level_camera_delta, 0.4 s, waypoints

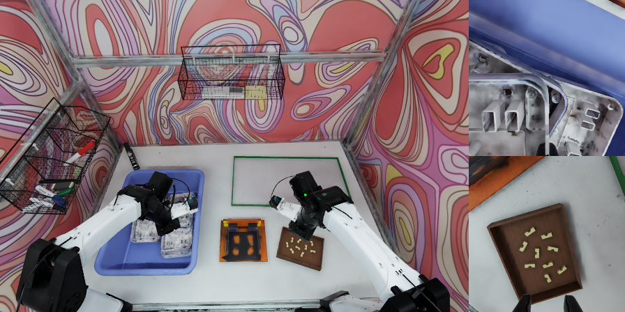R 186 722 334, -4 98 20, 57 -14 81, 23. L -220 772 369, 24 97 11, 42 1 -91, 2. Camera 873, -2 75 66, 100 3 0

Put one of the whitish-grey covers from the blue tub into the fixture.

R543568523498432477501 L498492498502500500498
